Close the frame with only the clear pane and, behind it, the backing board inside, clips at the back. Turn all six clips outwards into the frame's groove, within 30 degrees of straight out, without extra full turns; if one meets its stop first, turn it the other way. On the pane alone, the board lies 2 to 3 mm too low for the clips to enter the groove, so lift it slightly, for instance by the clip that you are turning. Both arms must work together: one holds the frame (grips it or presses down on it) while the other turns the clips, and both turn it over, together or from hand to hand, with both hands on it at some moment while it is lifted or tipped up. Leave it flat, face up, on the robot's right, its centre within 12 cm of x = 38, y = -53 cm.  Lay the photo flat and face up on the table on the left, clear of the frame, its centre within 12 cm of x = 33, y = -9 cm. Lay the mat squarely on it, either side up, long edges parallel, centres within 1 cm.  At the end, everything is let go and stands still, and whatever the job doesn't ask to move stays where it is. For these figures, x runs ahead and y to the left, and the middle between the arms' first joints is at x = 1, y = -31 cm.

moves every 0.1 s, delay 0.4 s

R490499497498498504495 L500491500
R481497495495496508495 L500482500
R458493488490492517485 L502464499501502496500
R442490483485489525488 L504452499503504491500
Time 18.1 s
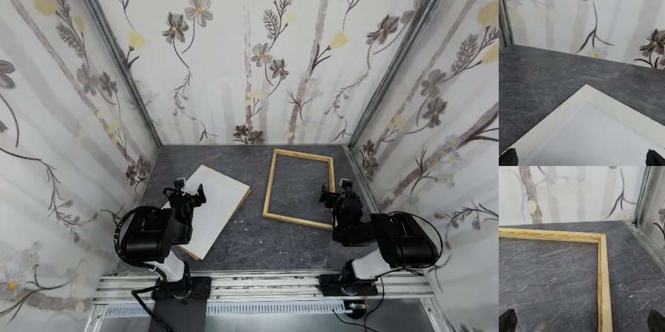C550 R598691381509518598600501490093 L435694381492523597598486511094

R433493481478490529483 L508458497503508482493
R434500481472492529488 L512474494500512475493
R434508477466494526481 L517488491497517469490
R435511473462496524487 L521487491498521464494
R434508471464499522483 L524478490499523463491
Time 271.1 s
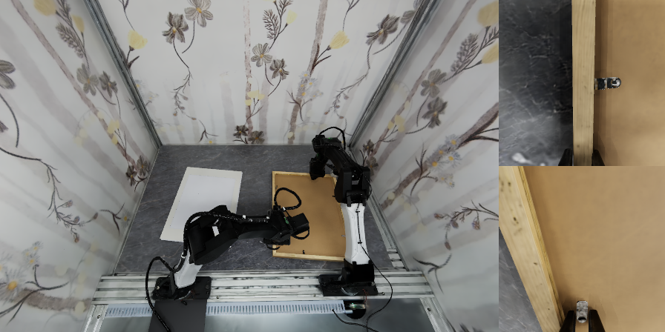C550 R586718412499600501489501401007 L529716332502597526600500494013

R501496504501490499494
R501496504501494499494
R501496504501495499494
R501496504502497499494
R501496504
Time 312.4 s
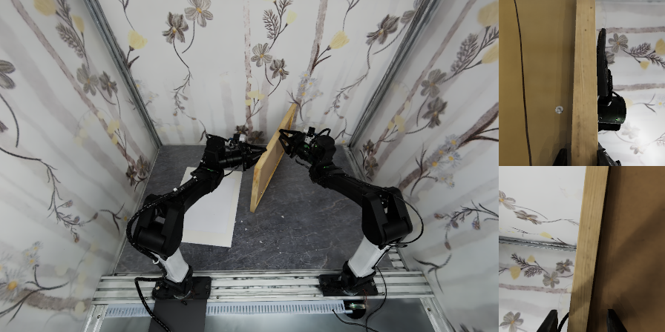C550 R532639411429492570500599511032 L517639385596500530499400501020

R526496479499502503500 L500497500
R541498469499506498500 L499497502
R551499464499510493500 L496497506
R569502459500521483500 L494497509499496499490
R584496457504530475500 L494497509499496499490
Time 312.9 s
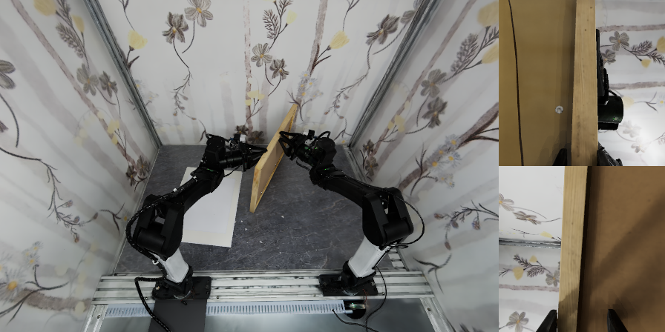C550 R533641409428493569497600507033 L518639384596500528500400500020

R592490456505534468500 L499498506500496501490
R595494458504536464500 L504498503501497502490
R598506458497536461500 L512499497503498505490
R601520455489536459500 L519501493505497508490
R604526451482534458500 L530504485508497512490
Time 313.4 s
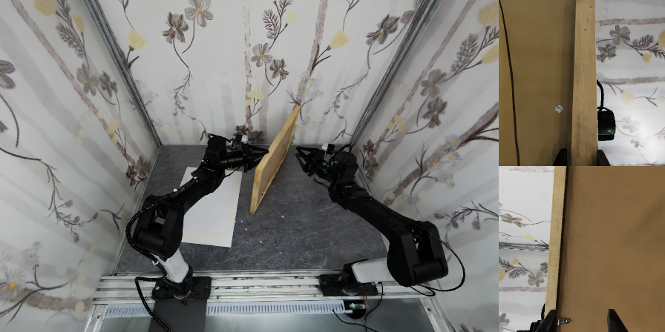C550 R552645391437506578514599504033 L518639383597500526500400501020

R603525447479532458500 L537506480510498516490
R601517443476527459500 L544510477512498519490
R597510439474522461500 L547513474514498521490
R589507439472517465500 L549518472515499522490
R578507441471512470500 L549522473515499523490
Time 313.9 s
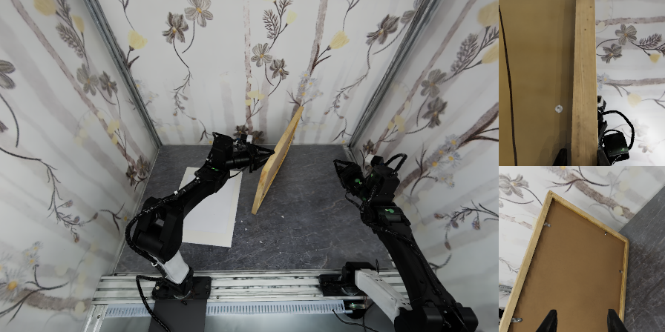C550 R587646374478528594555582488033 L525638380596506528507400499020

R556506452475506477500 L549528476516499524490
R541503463480502483500 L551535480518498525490
R522499476488500488500 L551543483520498526490
R510492485494500492500 L550547484521498526490
R505485490500501493500 L546549486520498526490
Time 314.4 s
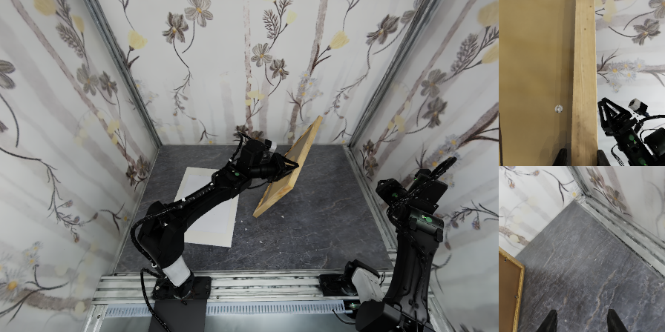C550 R625651354523556580574544449033 L545641367592526528530405488020

R506482492502503494500 L543550489520499525490
R506482493503504495500 L540554491520499525490
R506482494503504495500 L538557491520499525490
R506484494503504495500 L535560492520499525490
R506490495502504497500 L531560493520500525490
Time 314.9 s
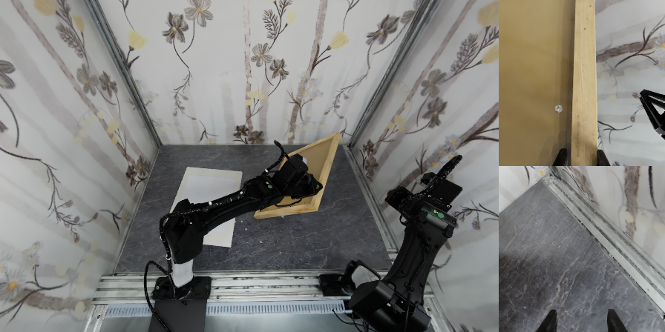C550 R631656348525567570578528445033 L567655355582547533556421474020

R505497497500503498500 L527562495520500525490
R503501499 L524564497520501526490
R502501500 L521564499519501525490
L517563502519501524490
L512557504518501521490
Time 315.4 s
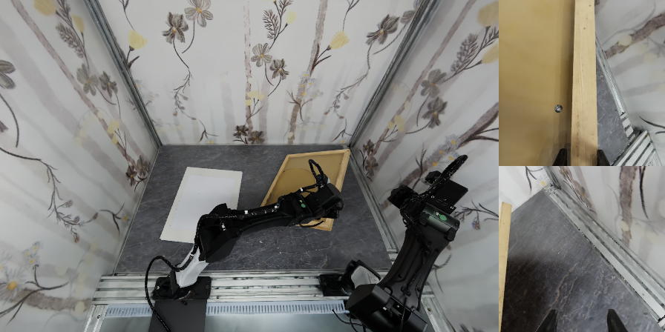C550 R632651347529563572579527444033 L582675347566563541575445463020

L509552506517501519490
L506546507516501518490
L505543508515501517490
L503538509514501515490
L501534509513501514490
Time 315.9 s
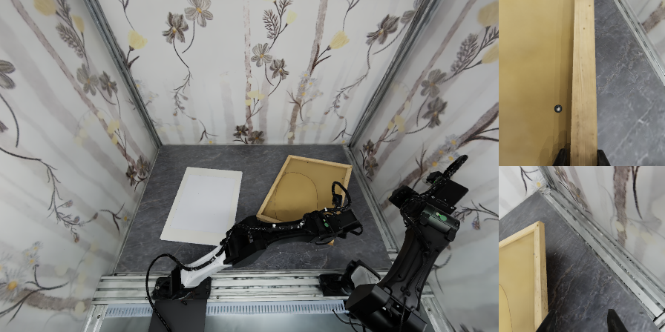C550 R633652346531564571578525443033 L591697342549572550585472456020

L500527509512502511490
L499522509512502510490
L498518509511502509490
L499515509510501508490
L499512509510501507490
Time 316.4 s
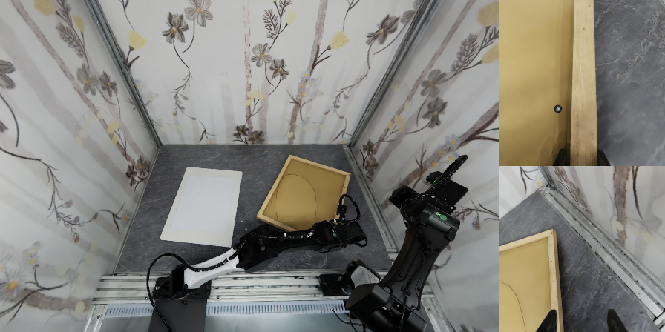C550 R633652347531564570578526443033 L593710341538574555588488455020

L498510508509502506490
L497509508509502506490
L497509508509502506490
L497509508509502506490
L497509508509502506490
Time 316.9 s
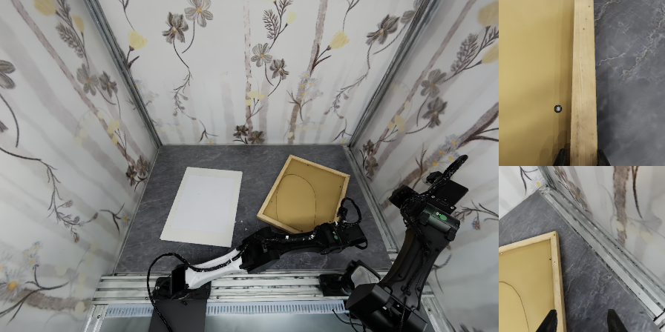C550 R633652347531564570578526443033 L594714341536574557589492454020

L497508507508501505490
L497504507507500504490
L496501506505500504490
L496501505504499503490
L495501504503499503490
L495502502502499503490
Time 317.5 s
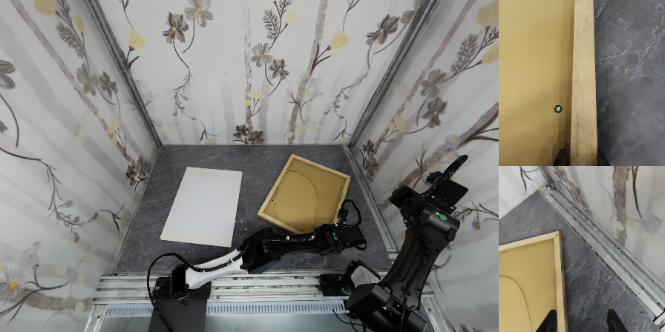C550 R633652347531564570578526442033 L594716342536573558588495452020

L496502502
L496502501
L496501501
L496502501
L497502500
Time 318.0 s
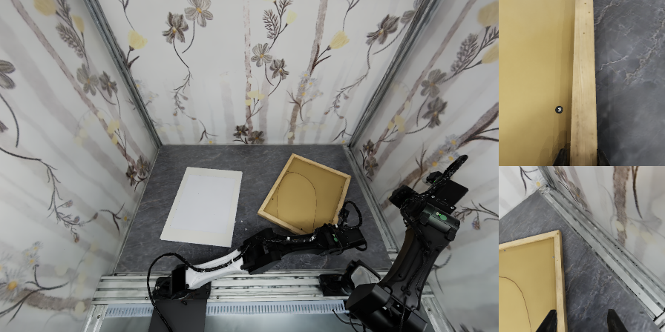C550 R633652347531564570578526443033 L594715343535571561588499452020

L497501499
L497501499
L497502500
L497502500
L497502499
L497502499
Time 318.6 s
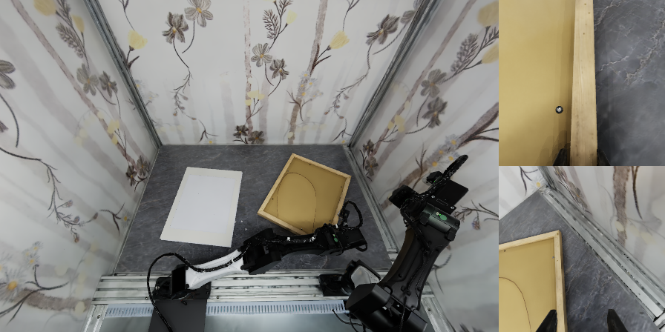C550 R633652347531564570578526443033 L594715343535570562588499452020

L498502499
L497502499499500501514
L497502499499500501510
L498502499499500500508
L503503496497501499500
L503503496497501499500
L503502496497502499500
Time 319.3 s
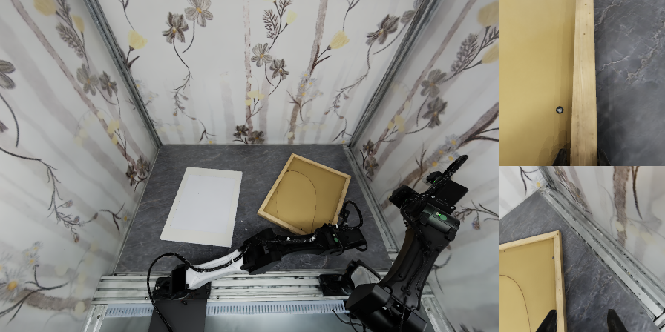C550 R633652347531564570578526443033 L593715343533570563588501452025

L503502496497502499522
L503502496497502499522
L503502496497502499512
L503502497
L502501498
hold
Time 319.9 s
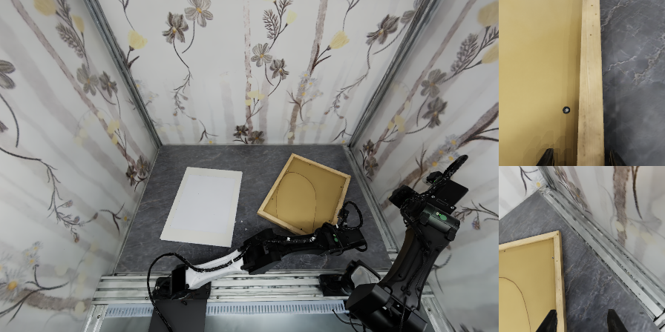C550 R633652347531564570578526443033 L593715344532570564588503453045

L499493497
L497487493
L494476489
L492466486
L492455483
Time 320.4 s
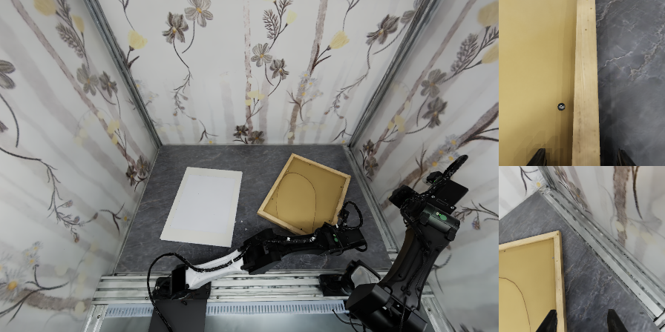C550 R633652347531564571578526443033 L593716343533571562588501452051

L493449480501500497500
L492451481501499497500
L490457483
L482471492
L474480500
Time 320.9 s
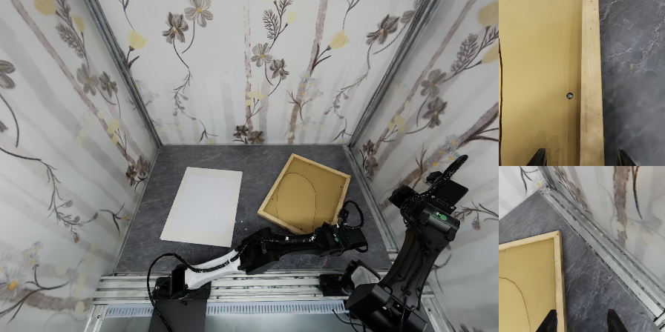C550 R633652347531564571578526443033 L591710340532573561588501452051

L456481509
L447474515503499497500
L439467521504499494500
L441460525504500491500
R489503502498497502500 L445462523504501490500
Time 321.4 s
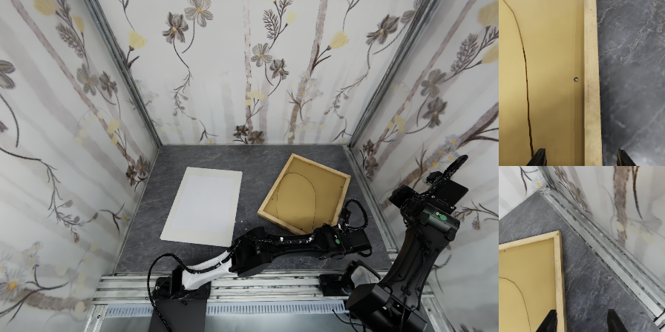C550 R633652347531564571578526443033 L584701334531574559587502451051

R479506505496495504500 L448469519504502492500
R457513509491490508500 L446475518503502494500
R443519509486489510500 L443477518503502496500
R430524509481487509506 L438477518502502497500
R426527507478488508506 L435477517502502499500
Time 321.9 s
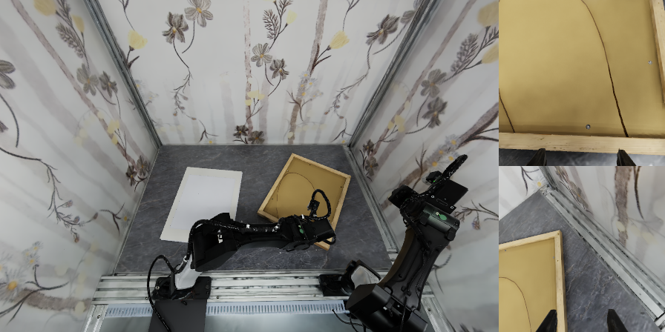C550 R632652347529564571579526444033 L554693340529574560589503454051

R429528505476490503506 L429480514499501502500
R435527504477493499500 L425484512497500506500
R437527505478493494500 L419490509494499509500
R437525506480492490500 L415495506492499511500
R436524507483491487505 L412498503490499511500
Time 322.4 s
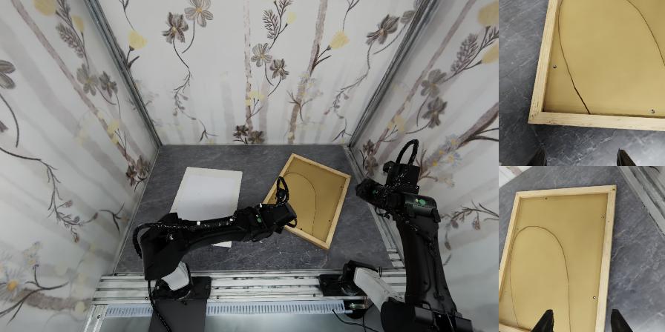C550 R602658355501577564590527465039 L525685346530573561590500456051

R437524507485491484505 L412499501490500510500
R442525500488494487500 L417500499490502507500
R447525494490497490500 L422501498491504505500
R450527485491500494500 L425500498492505503500
R448528481491502497500 L426499499494506502500
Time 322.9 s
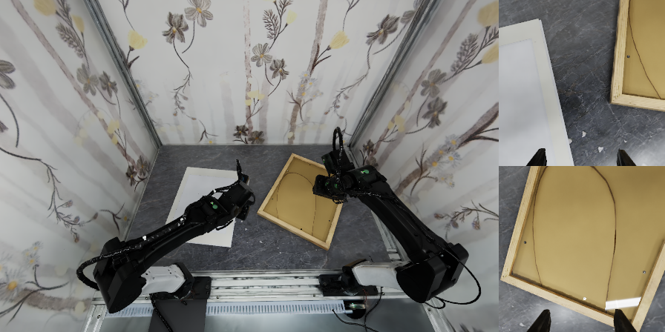C550 R567669360494591540597514483044 L490677353520578560594502466051

R446529480491503498500 L428496501497507500500
R445529482491503499500 L433491504500508498500
R441529482490503499500 L452486506503510498500
R439530481489503499500 L470486508504511498500
R438531479489503498500 L493491506503512499500
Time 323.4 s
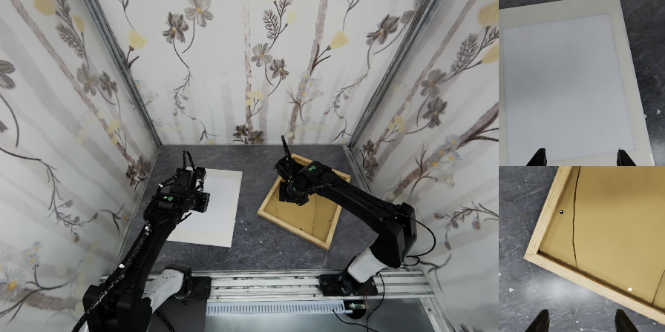C550 R539680357496596527599507492045 L451675355511583554597502478051

R439533477488502497500 L502493505503510499500
R444532476488502495500 L505494505502508499500
R449531476487502494500 L504494505502505499500
R454532475488503492500 L503494505502504499500
R458534474487502490500 L502494505502503499500
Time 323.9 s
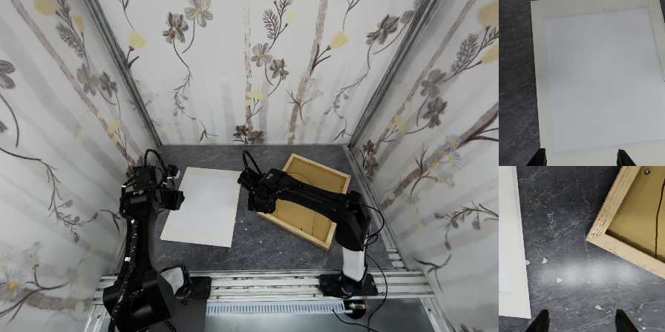C550 R509692351492598517599509493045 L432673355512583554597500477051

R475534477489502489500 L502495505502502499500
R493534479490502488500 L501497503
R515527483492502486500
R520519487494502488500
R520512492496501490500
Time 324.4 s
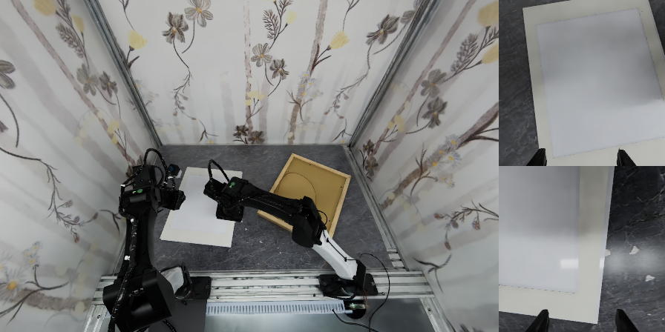C550 R479704346488599507599513493045 L433672356516582554596500473051

R519509493497501491500
R517506494498501492500
R517505494498501492500
R516503494498500492500
R516502495498500493500
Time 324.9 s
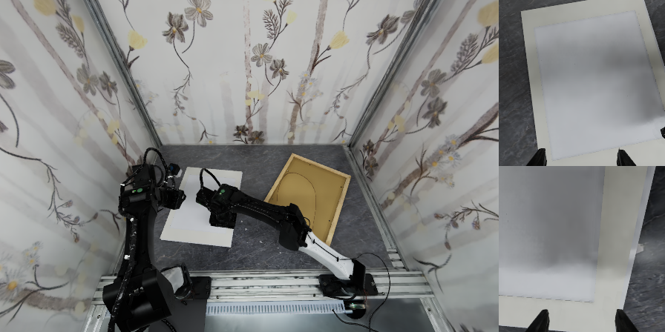C550 R476712342493600502599508491045 L433672356517582555596499472051

R514502496499500494500
R512502496499500494500
R508497498500500496500
R503494501
R500495503
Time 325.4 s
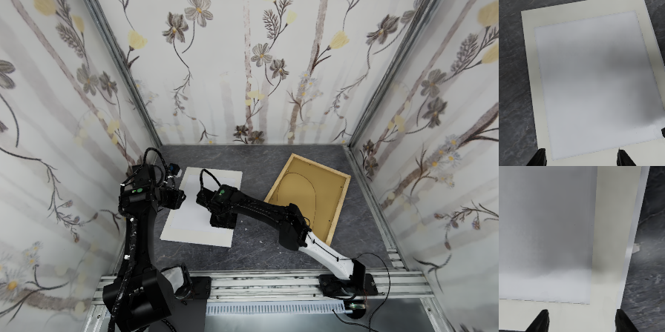C550 R477713341495600500599505491045 L433672356517582555596499472051

R499498502
R498500501
R498500501
R498500501
R499502500
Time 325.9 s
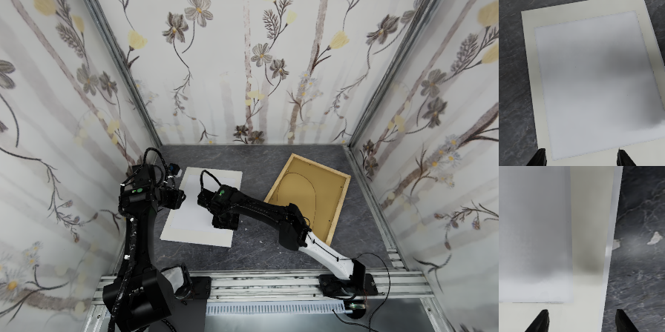C550 R480713340500600499600500491045 L433672356517582555596499472051

R500503500
R500503500
R500504500
R501504499
R501504499
